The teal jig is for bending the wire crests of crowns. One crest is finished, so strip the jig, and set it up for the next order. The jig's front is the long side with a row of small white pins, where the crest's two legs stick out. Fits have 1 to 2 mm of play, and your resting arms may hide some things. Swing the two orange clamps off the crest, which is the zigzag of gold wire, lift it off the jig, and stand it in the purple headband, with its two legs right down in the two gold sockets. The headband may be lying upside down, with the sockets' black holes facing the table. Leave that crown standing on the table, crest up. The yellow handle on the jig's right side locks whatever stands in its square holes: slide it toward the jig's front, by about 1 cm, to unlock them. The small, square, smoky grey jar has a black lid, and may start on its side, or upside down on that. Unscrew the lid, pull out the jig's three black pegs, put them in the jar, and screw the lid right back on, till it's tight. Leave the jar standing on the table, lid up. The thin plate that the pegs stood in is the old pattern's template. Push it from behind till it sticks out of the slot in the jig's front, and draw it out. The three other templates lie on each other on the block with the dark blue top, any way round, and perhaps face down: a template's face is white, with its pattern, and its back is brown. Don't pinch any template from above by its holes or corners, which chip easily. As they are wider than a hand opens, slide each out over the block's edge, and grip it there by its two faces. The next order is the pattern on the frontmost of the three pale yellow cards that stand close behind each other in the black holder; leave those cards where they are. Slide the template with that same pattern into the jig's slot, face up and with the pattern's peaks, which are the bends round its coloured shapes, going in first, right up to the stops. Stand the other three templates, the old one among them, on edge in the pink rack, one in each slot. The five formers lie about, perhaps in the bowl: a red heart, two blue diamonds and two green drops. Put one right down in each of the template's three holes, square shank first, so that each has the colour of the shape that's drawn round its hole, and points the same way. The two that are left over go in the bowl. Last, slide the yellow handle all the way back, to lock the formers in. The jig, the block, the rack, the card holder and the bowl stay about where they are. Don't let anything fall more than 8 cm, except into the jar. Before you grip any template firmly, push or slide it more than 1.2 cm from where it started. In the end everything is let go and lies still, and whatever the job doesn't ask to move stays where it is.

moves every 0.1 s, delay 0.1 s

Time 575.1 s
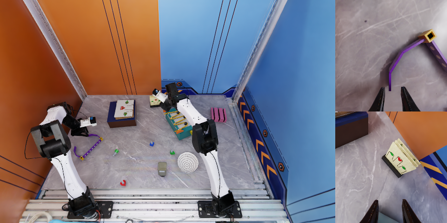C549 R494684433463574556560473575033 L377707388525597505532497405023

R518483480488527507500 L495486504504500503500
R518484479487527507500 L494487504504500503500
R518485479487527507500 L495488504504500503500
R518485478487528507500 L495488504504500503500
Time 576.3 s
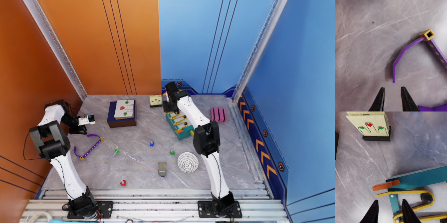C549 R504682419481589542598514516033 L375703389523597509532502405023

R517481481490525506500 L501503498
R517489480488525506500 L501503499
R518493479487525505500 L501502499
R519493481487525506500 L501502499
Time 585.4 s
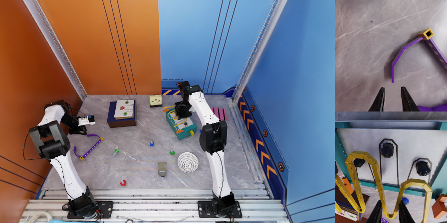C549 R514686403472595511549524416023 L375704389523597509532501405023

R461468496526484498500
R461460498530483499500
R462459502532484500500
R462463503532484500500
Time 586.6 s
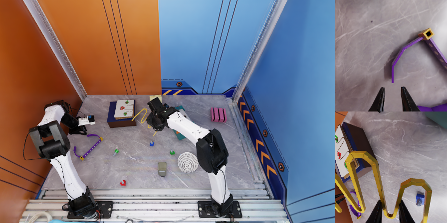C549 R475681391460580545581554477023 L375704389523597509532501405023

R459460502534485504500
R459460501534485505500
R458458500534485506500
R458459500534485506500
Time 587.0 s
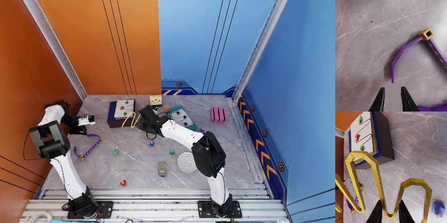C549 R462681387451570552583555504023 L375704389523597509532501405023

R458459500534485506500
R458464499533485506500
R457470497532484506500
R457479496531484505500
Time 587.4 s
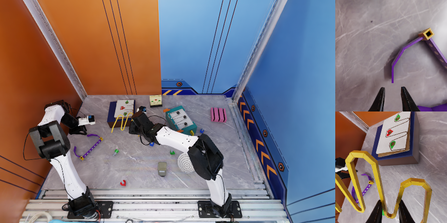C549 R447676383438554557578552536023 L375704389523597509532501405023

R458487495530485503500
R458488494529485503500
R458486493529484504500
R457483492529484505500
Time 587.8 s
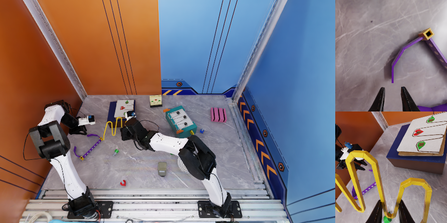C549 R435681379430545555571539558023 L375704389523597509532501405023

R456481492529483506500
R454477491530482508500
R452473491530482509500
R452471490530481509500
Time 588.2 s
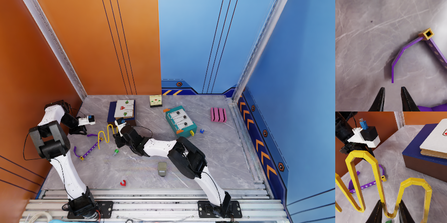C549 R424687375423538550561526575023 L375704389523597509532501405023

R453472489530481509500
R455476489528482509500
R459480490525485509500
R469479492520489509500
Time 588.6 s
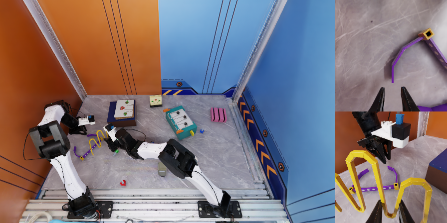C549 R410692371413529541545509589023 L375704389523597509532501405023

R475478495516491509500
R478476497514493510500
R479474500513495511500
R482476499511496510500
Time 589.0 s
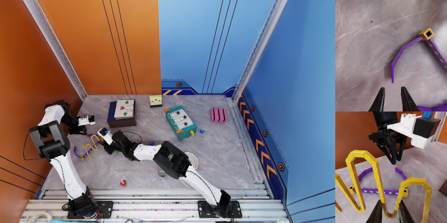C549 R405694371411526537539503592023 L375704389523597509532501405023

R486476498509497509500
R488475499508497509500
R489474501508498510500
R488475502507499510500
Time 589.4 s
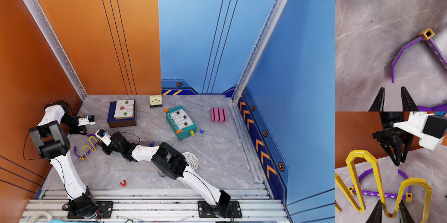C549 R402695370410524535537500593023 L375704389523597509532501405023

R489478503507499509500
R489478502506499509500
R491476501506499509500
R493475500506499509500
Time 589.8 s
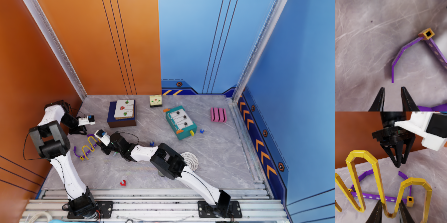C549 R400697371409523535536499593023 L375704389523597509532501405023

R494474500505499508500
R495473500505499508500
R495473500505499508500
R495474500505500508500
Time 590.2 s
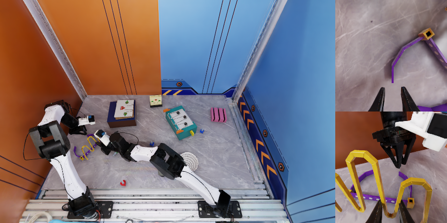C549 R399697371409523535536499593023 L375704389523597509532501405023

R496475500505500508500
R497477500504500507500
R498483501503500505500
R499488501502500503500
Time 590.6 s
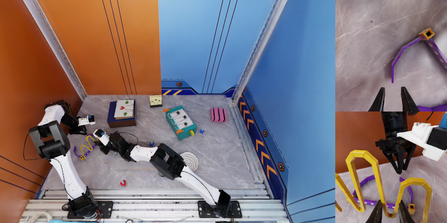C549 R398693371408517535535498594023 L375704389523597509532501405023

R500491501
R501494501
R501497501
R501497501
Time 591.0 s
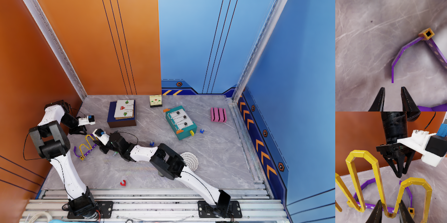C549 R398691371408515535535498594023 L375704389523597509532501405023

R501497501
R501497500
R500498500
R500498500
R500498500
R500498500
R500498500
R500498500
R500498500
R496501501
R492505502499500498500
R488506504
R488516505
R489533504498501495500
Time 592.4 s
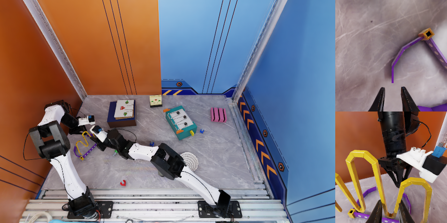C549 R395680372407509536535497593023 L375704389523597509532501405023

R490548503497500493500
R493552501496500492500
R494545501497501493500
R493535501498500495500
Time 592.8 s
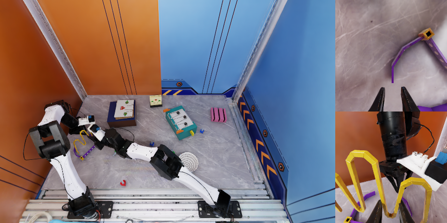C549 R392685373407511535535497594023 L375704389523597509532501405023

R493528501498500497500
R494532501498501497500
R496540500497501495500
R497543500497501494500
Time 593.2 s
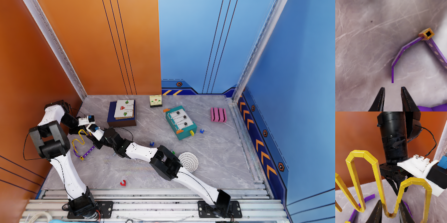C549 R391683374407508535535496594023 L375704389523597509532501405023

R498543500497501494500
R499539500497501495500
R500534500497501496500
R500532500498501496500
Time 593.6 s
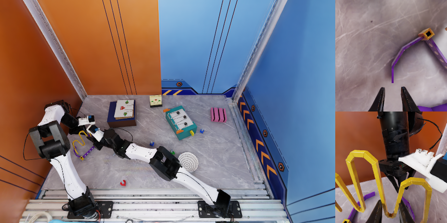C549 R390686374407510535535496594023 L375704389523597509532501405023

R500532500498501496500
R500530500498501496500
R500521499498500497500
R500507500
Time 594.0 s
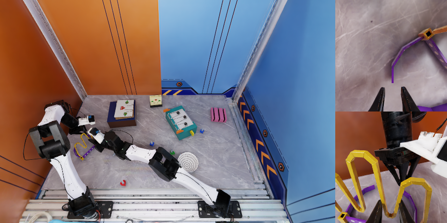C549 R390694373407514535534497594023 L375704389523597509532501405023

R500496501
R500494501
R500494501
R500494501
R500494501
R500495501
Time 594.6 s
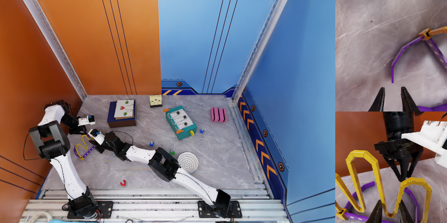C549 R390695373407515535534497594023 L375704389523597509532501405023

R500496501
R500496501
R501497501
R501498501
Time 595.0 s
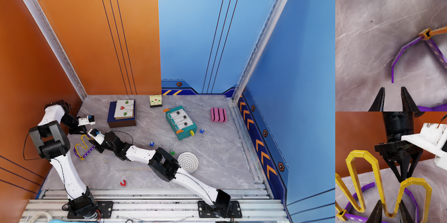C549 R390694373407514535534497594023 L375704389523597509532501405023

R501498500
R500498500
R500498500
hold
R500498500
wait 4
R500500500
R500501499500501501500
R500504499
R500507500
R500511499
R500513499
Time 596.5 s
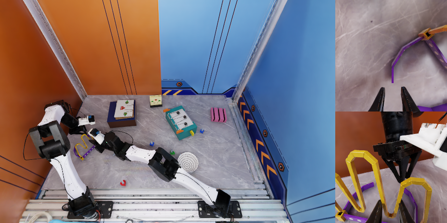C549 R390694374408514536535497593023 L375704389523597509532501405023

R500516499
R500520498
R500522498
R500526498
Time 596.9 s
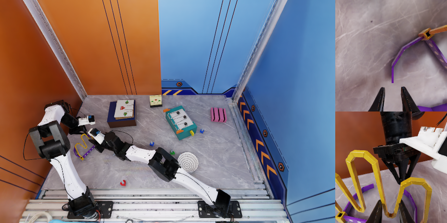C549 R390693374407513536536496593023 L375704389523597509532501405023

R500530498
R500532498
R500532498
R500529498
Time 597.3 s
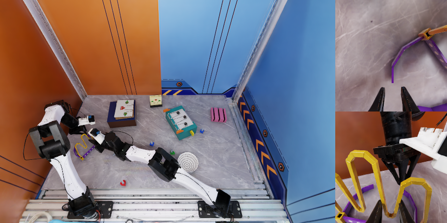C549 R390694374407512536536496593023 L375704389523597509532501405023

R500525498
R500523498
R500523498
R500523498
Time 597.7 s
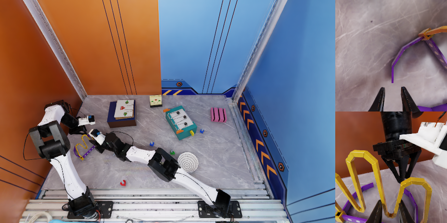C549 R390695374407511536536497593023 L375704389523597509532501405023

R500522498499499497500
R501522498498499495500
R501521498497499494500
R501521498497499494500
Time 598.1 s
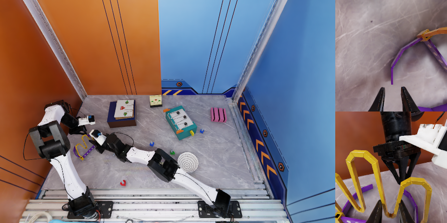C549 R390695374407508536536497593023 L375704389523597509532501405023

R501521498497499494500
R501520498497500494500
R502520499498500494500
R502519499498500494500
R502519499498500494500
R502515500498500496500
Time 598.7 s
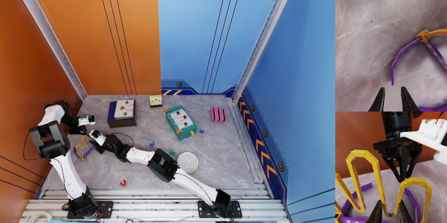C549 R390697374407510536536498593023 L375704389523597509532501405023

R501512499500499497500
R501510498501499497500
R500508498
R500508498
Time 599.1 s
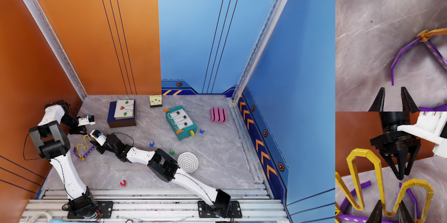C549 R390698374408512536537499593023 L375704389523597509532501405023

R500507498
R500506497
R500506497
R500506498
R500506498
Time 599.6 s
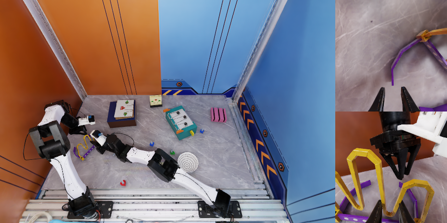C549 R390698374408511536536498593023 L375704389523597509532501405023

R500506498
R500506498
R500505498
R500505498
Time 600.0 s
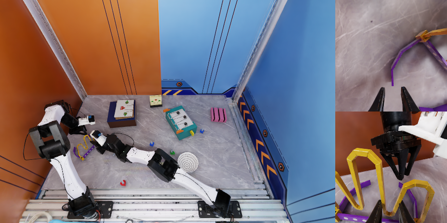C549 R390698374407511536536497593023 L375704389523597509532501405023

R500504498
R500504498
R500504499
R500504499
R500504499
R500504498
R500504499
R500504499
R500499498
R500495499
R500489499
R500484499
R500484499
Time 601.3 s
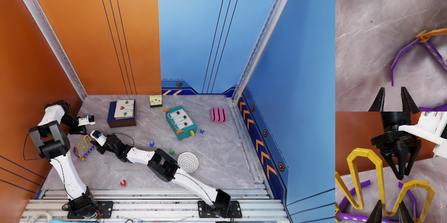C549 R390698374408511536536496593023 L375704389523597509532501405023

R500484499
R499484499
R499484499
R499484499
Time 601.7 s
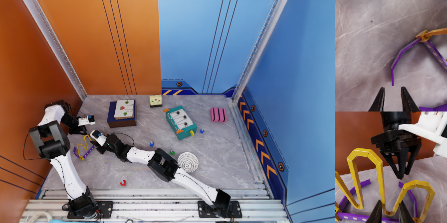C549 R390699374408513536536497593023 L375704389523597509532501405023

R499483499
R499484499
R499484499
R499483499
R499483499
R499484499
R499483499
R499483499
R499473497499496500500
R499463496499493499500
R498463496499493500500
R498462497500493502500
R498462498501495504500
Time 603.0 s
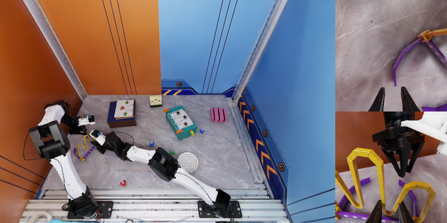C549 R391699373407518532532497595023 L375704389523597509532501405023

R497461499501496505500
R497461499502497506500
R497461499502498506500
R498462500502498506500
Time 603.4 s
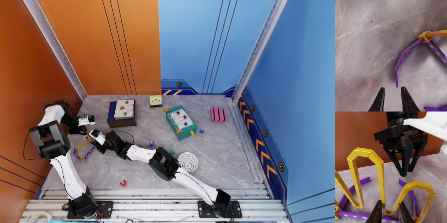C549 R391699373407521529530497596023 L375704389523597509532501405023

R498464501502499507500
R498465502502500508500
R498466504502501509500
R498466505502502509500
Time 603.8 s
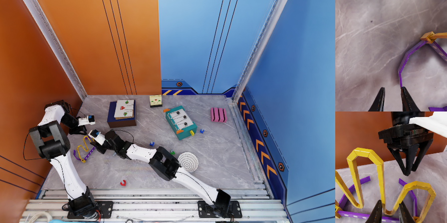C549 R391699372406523527527497596023 L375704389523597509532501405023

R498467505502502509500
R498467505502502509500
R498468505503502509500
R498468505503502508500
R498470505503502508500
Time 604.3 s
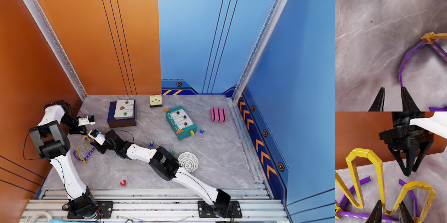C549 R390697372406522527527497596023 L375704389523597509532501405023

R498473505502502507500
R499480505502502506500
R500489504502502504500
R500498502
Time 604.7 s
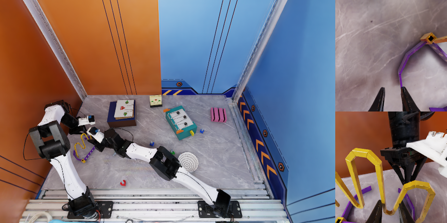C549 R390690372405514528527497596023 L375704389523597509532501405023

R500504501
R501507502
R501507502
R501507501
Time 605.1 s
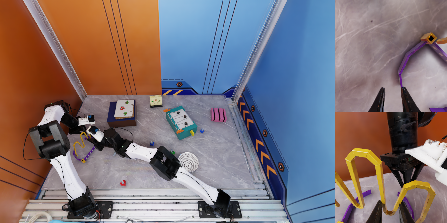C549 R390689372405513528528497596023 L375704389523597509532501405023

R500507500
R500507500
R500507500
R501507500
R500507500
R500508500
R500508500
R500511500
R500514499
R500517500
R500520500
R500523500
R500525500
R500526500
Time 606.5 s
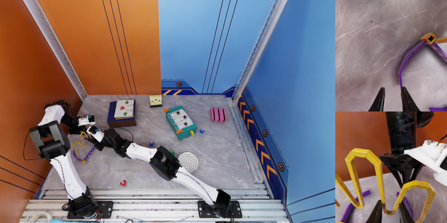C549 R390689373405513529529497596023 L375704389523597509532501405023

R500530500
R500532500
R500530500
R500526500
